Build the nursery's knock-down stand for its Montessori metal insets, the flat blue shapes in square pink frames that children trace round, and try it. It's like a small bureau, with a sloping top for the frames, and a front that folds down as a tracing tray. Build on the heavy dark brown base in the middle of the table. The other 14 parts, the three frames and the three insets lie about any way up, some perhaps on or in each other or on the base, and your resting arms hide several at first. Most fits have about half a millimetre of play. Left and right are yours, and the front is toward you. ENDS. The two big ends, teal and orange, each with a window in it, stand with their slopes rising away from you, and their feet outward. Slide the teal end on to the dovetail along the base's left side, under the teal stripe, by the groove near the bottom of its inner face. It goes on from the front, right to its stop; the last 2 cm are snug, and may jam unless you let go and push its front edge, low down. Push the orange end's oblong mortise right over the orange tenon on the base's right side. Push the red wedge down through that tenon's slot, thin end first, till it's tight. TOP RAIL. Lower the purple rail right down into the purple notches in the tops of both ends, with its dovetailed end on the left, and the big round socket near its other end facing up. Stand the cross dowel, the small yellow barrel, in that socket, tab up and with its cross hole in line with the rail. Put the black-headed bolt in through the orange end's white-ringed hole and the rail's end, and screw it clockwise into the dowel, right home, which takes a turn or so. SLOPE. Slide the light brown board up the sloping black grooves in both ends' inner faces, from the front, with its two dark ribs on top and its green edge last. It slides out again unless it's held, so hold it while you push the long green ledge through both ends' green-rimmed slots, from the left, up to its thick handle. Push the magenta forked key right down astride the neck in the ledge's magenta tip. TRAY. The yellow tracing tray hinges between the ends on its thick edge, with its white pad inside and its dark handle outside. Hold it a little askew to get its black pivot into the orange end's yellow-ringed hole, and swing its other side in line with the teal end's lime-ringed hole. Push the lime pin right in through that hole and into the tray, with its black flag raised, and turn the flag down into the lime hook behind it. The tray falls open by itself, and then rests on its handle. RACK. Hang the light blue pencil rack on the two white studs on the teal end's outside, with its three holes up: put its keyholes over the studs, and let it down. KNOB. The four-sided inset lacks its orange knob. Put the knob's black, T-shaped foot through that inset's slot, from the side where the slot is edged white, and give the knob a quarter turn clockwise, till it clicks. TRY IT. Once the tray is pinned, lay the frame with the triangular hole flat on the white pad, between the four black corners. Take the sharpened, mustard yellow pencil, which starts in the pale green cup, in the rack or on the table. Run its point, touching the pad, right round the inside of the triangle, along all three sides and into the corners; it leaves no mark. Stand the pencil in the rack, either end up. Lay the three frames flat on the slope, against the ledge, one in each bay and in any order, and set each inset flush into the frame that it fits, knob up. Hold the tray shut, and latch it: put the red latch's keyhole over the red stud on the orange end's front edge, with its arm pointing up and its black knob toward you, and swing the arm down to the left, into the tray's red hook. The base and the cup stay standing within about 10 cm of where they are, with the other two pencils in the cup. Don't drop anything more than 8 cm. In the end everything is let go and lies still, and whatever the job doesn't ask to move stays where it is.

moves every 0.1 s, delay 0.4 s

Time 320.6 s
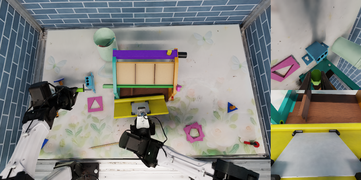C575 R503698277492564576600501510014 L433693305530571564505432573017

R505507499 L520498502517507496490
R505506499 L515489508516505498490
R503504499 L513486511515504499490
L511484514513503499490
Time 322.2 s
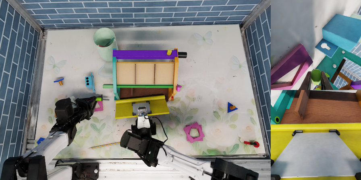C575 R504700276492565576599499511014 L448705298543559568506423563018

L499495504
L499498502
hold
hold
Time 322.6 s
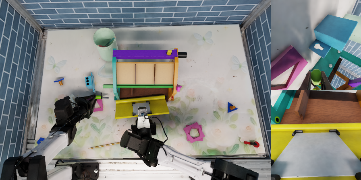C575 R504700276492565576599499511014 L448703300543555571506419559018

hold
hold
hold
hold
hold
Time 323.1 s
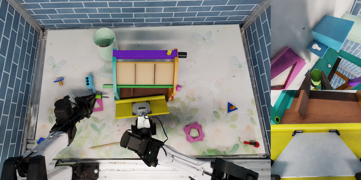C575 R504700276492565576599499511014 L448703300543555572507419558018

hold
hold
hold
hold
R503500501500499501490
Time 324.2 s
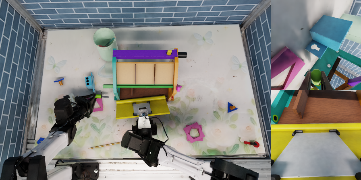C575 R505701276492564576599499511014 L448703301543555572507419558018

R502496501
R502496501
R501497500
R499497500
R499497499
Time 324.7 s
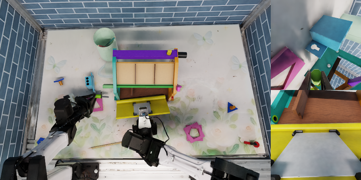C575 R505701277492565576599499511014 L448703301543555572507419558018

R499497500
R499497500
R499498500
hold
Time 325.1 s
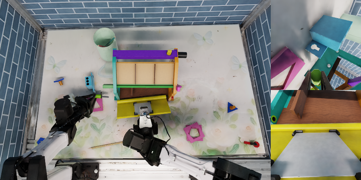C575 R506701277492565575599500511014 L448703301543555572507419558018

hold
R501501500
R503502501
R506501501
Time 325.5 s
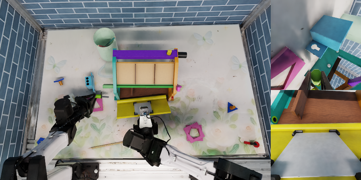C575 R506700277491565575599500511014 L448703301543555572507419558018

R507501500
R506499501
R506499502
R509500503
R511501503
R511501504
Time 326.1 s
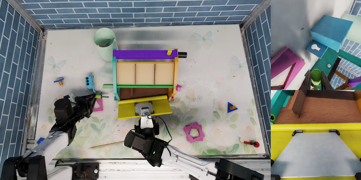C575 R507700276491565575599500512014 L448703301543555572507419558018

R510502504
R509502503501503499490
R508502503501503499490
R507501503501503499490
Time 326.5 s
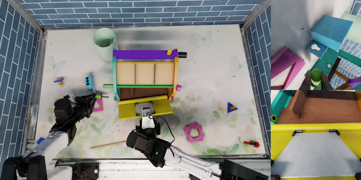C575 R508700276489565575599502514014 L448703301543555572507419558018

R506501502501503499490
R505501502
R504501501
R504501501
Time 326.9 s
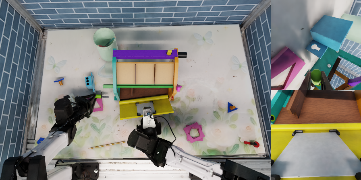C575 R509700276489565575599501513014 L448703301543555572507419558018

R504501501
R503501501
R504501501
R504501501
R504501500
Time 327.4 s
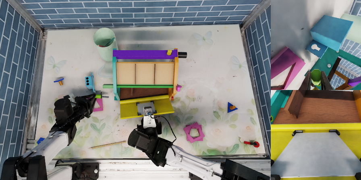C575 R509700277490565575599501513014 L448703301543555572507419558018

R504501500
R504501500
R504501500
R504501500
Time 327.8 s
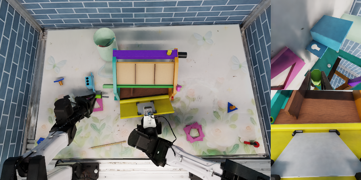C575 R509700277489565575599502512014 L448703301543555572507419558018

R504501500
R503502500
R503501500
R502502502500502499490
R500502505500503499490
R498502506500505499490
R497502507500506499490
R497502507500506499490
R497502506500505499490
R497502506500505499490
R496502506499505498490
R495502506499505498490
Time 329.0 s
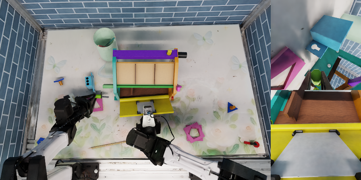C575 R508700278493564576600502508014 L448703301543555572507419558018

R494502506499504498490
R495501504
R496501502
R497501501
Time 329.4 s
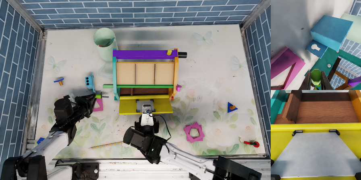C575 R507700280497564577600502502014 L448703301543555572507419558018

R497501501
R497501501
R497501501
R497500501
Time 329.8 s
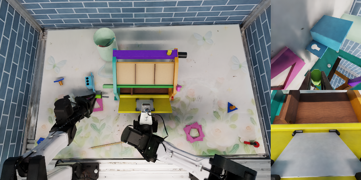C575 R507700280499564577600502500014 L448703301543555572507419558018

R497500501
R497500501
R497500501
R498500500
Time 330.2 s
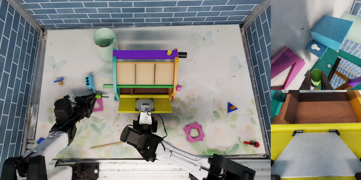C575 R507700281500565576600500500014 L448703301543555572507419558018

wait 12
L504499501500497499490
L508498502501493499490
L513499501501492499490
L514499500501491499490
L509502499500492499490
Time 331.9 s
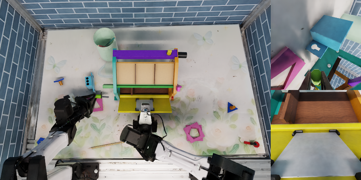C575 R507700281500565576600500500014 L448703301542555572506419559018

L506502498500493500490
L502502498501494500490
L501503497500496500490
L498503497500497500490
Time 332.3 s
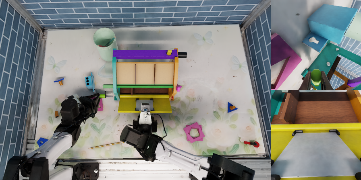C575 R507700281500565576600500500014 L454702301540555573504419558018

L498502498
L498502498
L498502498
L499502498
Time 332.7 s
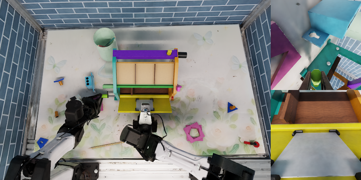C575 R507700281500565576600500500014 L455702301539555574502419559018

L499502498
L499502498
hold
hold
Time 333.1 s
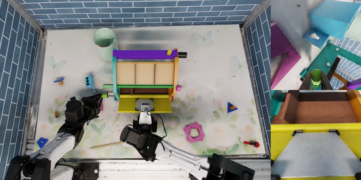C575 R507700281500565576600500500014 L455702300538555575502419559018

hold
hold
hold
hold
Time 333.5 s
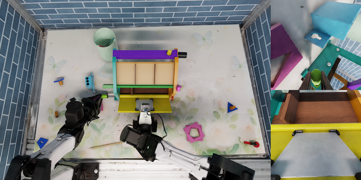C575 R507700281500565576600500500014 L455703300537555575502419558018

L502501499
L505501499
L507501499
L507500499
L506500500
L506500500
L506500500
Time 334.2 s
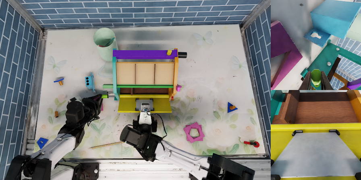C575 R507700281500565576600500500014 L456703300538554575502419558018

L507500500
L508501500500500499490
L508502499
L509502499
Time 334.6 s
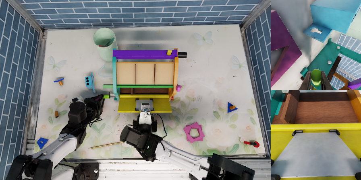C575 R507700281500565576600500500014 L458702300537554575502418558018

L509502499
L510502499
L510502500
L512502500499502498490
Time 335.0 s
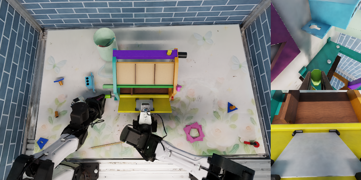C575 R507700281500565576600500500014 L460702300536554576501418557018

L513502500499503498490
L512501500499503499490
L513501500499503499490
L514501500498502499490
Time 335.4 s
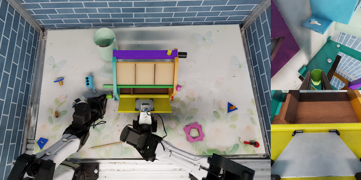C575 R507700281500565576600500500014 L462702300535554577501418557018

L515501500498503499490
L513501500498503499490
L511501500498503499490
L512500500499504498490
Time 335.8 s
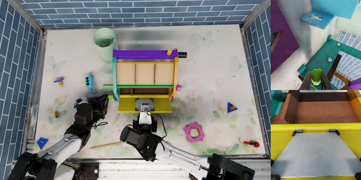C575 R507700281500565576600500500014 L463702300535553577501418557018

L513500500499505498490
L515499499499506497490
L516498499499507497490
L515498499499507497490
